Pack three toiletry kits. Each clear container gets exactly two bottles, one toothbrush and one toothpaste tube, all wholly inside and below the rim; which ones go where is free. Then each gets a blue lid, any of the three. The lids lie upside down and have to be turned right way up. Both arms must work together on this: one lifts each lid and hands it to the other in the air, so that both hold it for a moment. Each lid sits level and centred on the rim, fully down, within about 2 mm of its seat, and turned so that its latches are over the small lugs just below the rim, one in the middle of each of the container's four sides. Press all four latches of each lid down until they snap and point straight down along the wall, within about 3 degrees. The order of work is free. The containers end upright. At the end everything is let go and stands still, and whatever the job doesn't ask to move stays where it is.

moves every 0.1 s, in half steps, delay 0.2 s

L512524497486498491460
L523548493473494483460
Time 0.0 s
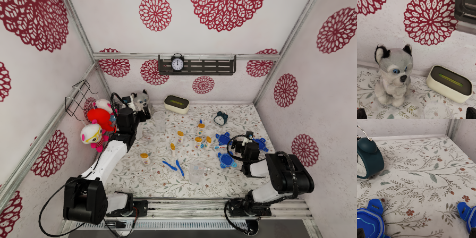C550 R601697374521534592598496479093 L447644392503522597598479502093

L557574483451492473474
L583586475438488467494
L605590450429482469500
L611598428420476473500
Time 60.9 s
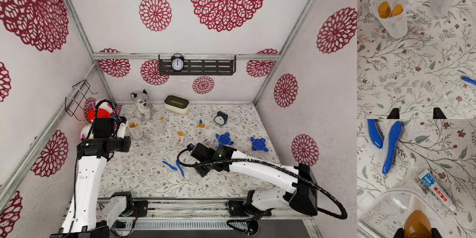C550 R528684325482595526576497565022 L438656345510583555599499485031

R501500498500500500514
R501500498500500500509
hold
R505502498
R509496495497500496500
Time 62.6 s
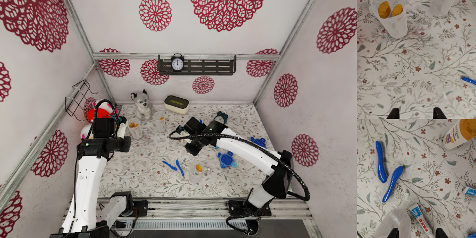C550 R516671344475594524563497578031 L438656345510583555599499485031

R475524634503468512500
R488524596499478511500
R492518569498488508500
R492510536497492507500
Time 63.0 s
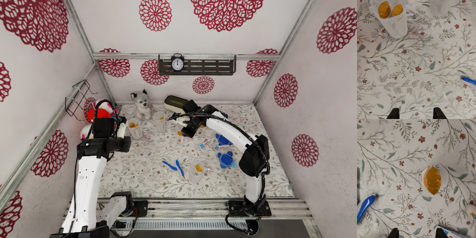C550 R511674372468592521550497586031 L438656345510583555599499485031

R491504515497494507500
R493504506495496506500
R494506504493498506500
R494506504493498506500
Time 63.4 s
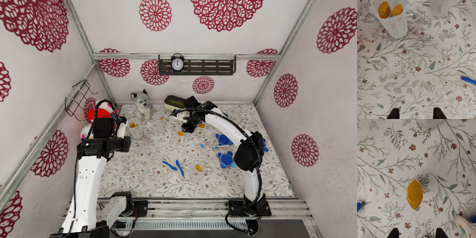C550 R510675378466592522547497588031 L438656345510583555599499485031

R496506505494500504500
R496506503494500504500
R500508500
R501506498
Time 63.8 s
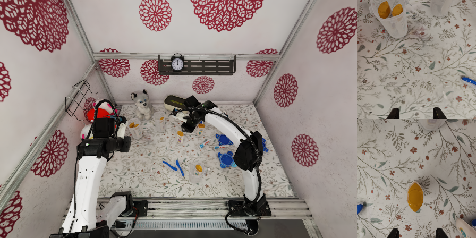C550 R510675378464591521546498589031 L438656345510583555599499485031

hold
hold
hold
hold
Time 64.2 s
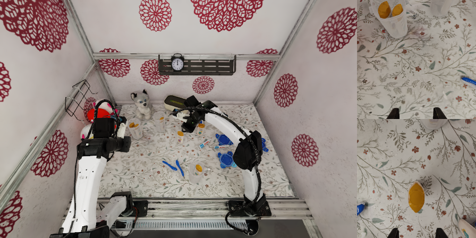C550 R510676378464591519546500589031 L438656345510583555599499485031

hold
R494504504502500501517
R488508507504500502517
R481520513505502503509
R474532517507502503500
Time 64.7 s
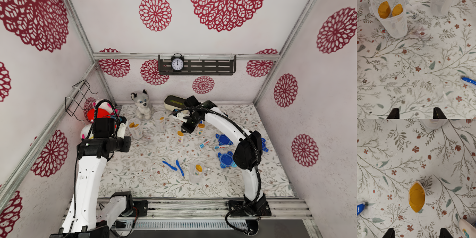C550 R510676378464591518546501589043 L438656345510583555599499485031

R473548516505502503500
R476564513
R476566509
R476560504501502498500
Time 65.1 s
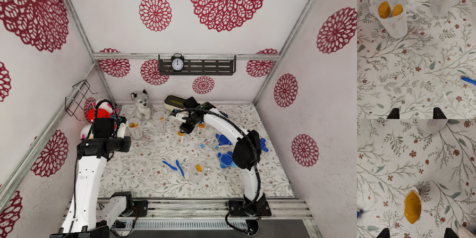C550 R508680381462590520547500588047 L438656345510583555599499485031

R479546503
R483536503
R489530499501502498500
R492526498
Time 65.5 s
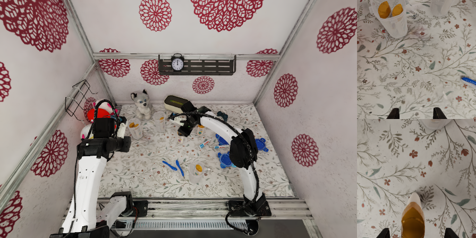C550 R506688381463591519547501588047 L438656345510583555599499485031

R493520497
R494516495
R495514496
R496514494
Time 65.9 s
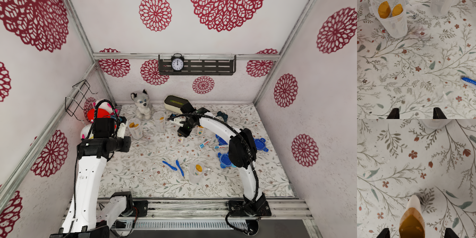C550 R505690382463591519547501588047 L438656345510583555599499485031

R496514494
R496514494
R496510494
R496506498
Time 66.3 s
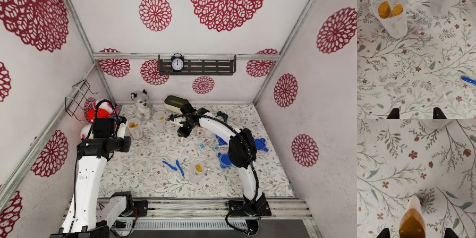C550 R505691382463591519547501588047 L438656345510583555599499485031

hold
hold
hold
hold
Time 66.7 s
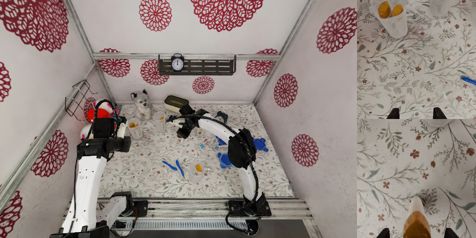C550 R504692381464591519547500588047 L438656345510583555599499485031

R503500499499500497495
R503500499499500497495
R501500498498500499492
R501500498498498499492
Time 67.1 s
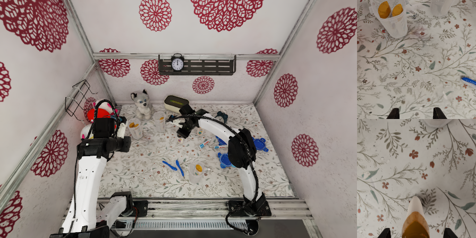C550 R504692381464591520548500588046 L438656345510583555599499485031

R501498498498498499492
R501496498500498500492
R497494501500498500492
R496492503502500501492
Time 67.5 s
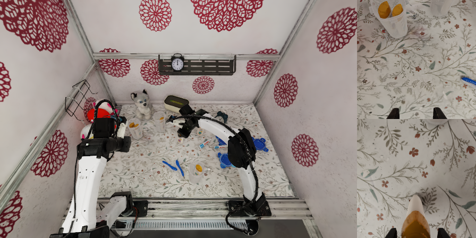C550 R505693381465592519548500588033 L438656345510583555599499485031

R496492503502500501492
R500498500502500501492
R500498500502500501492
R500498500502500501495
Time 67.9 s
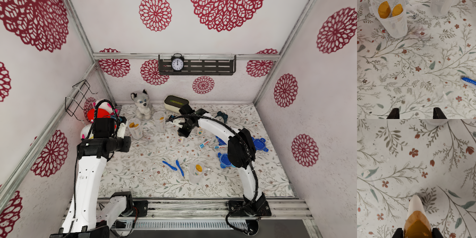C550 R505692381465592519548500588024 L438656345510583555599499485031

R500498500502500501495
R500498500500500500506
hold
hold
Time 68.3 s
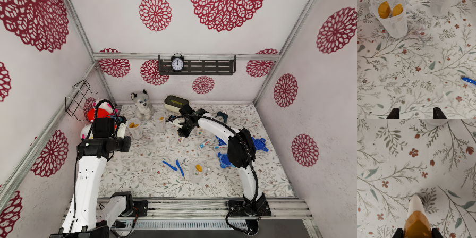C550 R505692381465592519548500588023 L438656345510583555599499485031

hold
R502494496
R506490492496500498500
R507474486495502497500
R509458482495506496500
R505434467495510496500
R501416456499516497500
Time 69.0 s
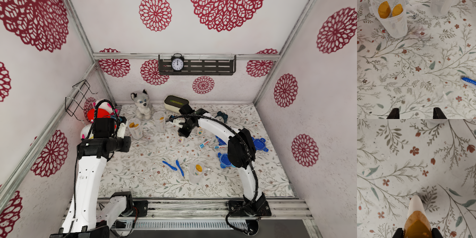C550 R505692380466592518548501588023 L438656345510583555599499485031

R500396429500522500500
R502376410504528502500
R508360393506532505500
R519362381506534507500
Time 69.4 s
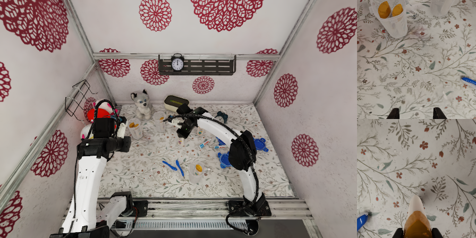C550 R504684373469593518552501585023 L438656345510583555599499485031

R535376375504536506500
R547384376503538508500
R562402377501538507500
R571414377501540507500
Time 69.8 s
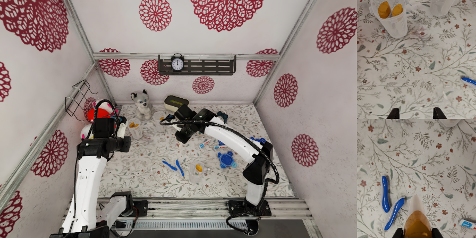C550 R502664356466591525560500580023 L438656345510583555599499485031

R581446383497536501500
R583470393496534498500
R576504419494528493500
R566524440496524489500
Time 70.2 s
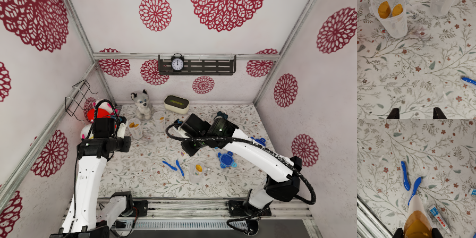C550 R510648332465589530570503571023 L438656345510583555599499485031

R547530467500516491500
R533530482501512494500
R522518495504508497500
R513508500504506500500
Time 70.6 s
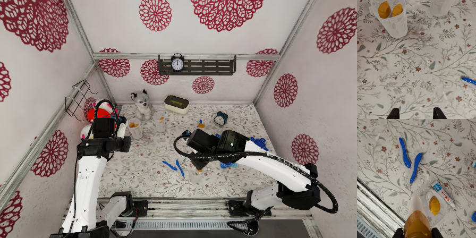C550 R519652321473592529575501566023 L438656345510583555599499485031

R506496505505504503500
R504492506506504505500
R504488506506504505500
R504488506506504505500
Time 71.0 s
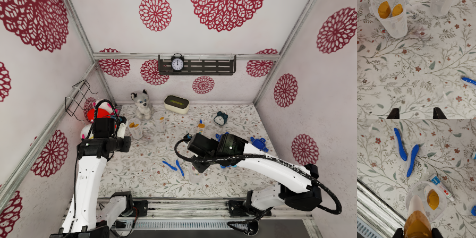C550 R521656320476593528576500565023 L438656345510583555599499485031

R504488506505504504500
R504488506505504504500
R504490506505504503500
R503492504
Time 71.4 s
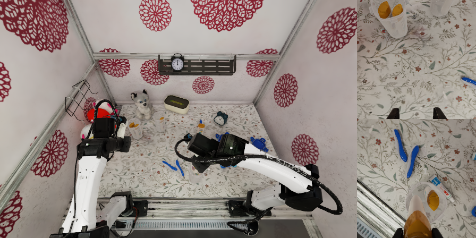C550 R521655320475592529576500565023 L438656345509583555599499485031

R501498503
hold
hold
hold
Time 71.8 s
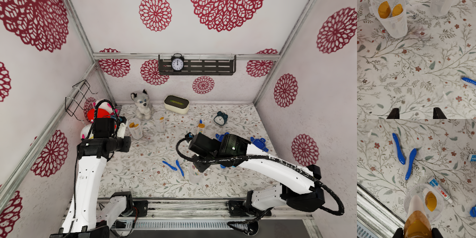C550 R521654321474591531577500564023 L438656345509583555599499485031

hold
R497504501
R496506503499502502500
R495512502501504503500
R495520502500506504500
R495526502502506505500
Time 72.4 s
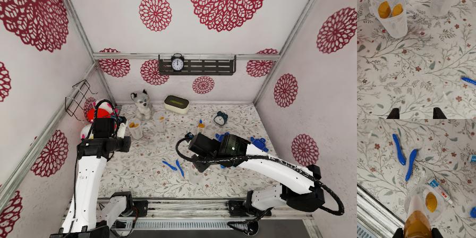C550 R521655321474591532578500563023 L438656345509583555599499485031

R492528503502506505500
R489532504501504507500
R487536505501504507500
R489544506501502507500
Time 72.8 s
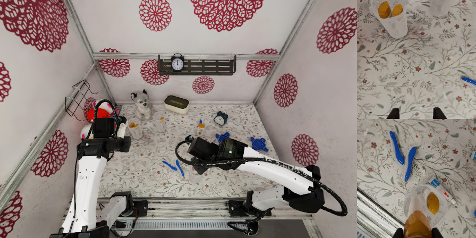C550 R521660320475591532579500561023 L438656345509583555599499485031

R488546507502502510500
R488548507502502510500
R486548507501500512500
R486548507499500511500
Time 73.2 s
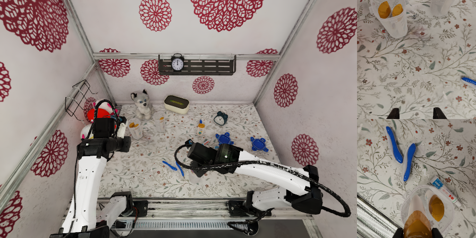C550 R521669321475591532580501560023 L438656345509583555599499485031

R487550505500500509500
R489546504498500508500
R493542501497500505500
R497530501
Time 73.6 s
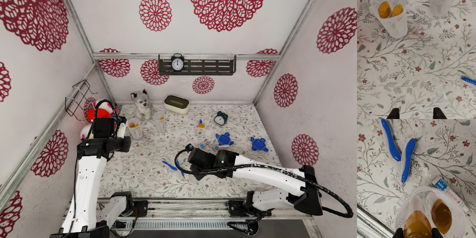C550 R521679321474591532580501560023 L438656345509583555599499485031

R501522498496500503500
R498510499
R496502500
R496500500
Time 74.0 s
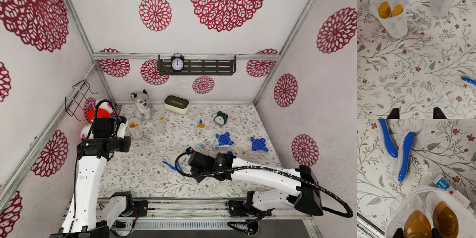C550 R522684320474591532580501560023 L438656345509583555599499485031

hold
hold
hold
hold
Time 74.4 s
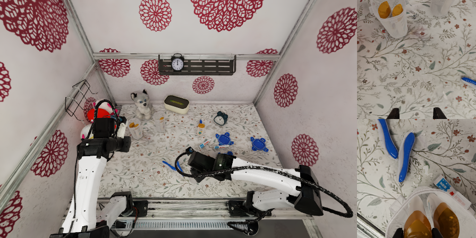C550 R522684320474591532580502560023 L438656345509583555599499485031

hold
hold
hold
hold
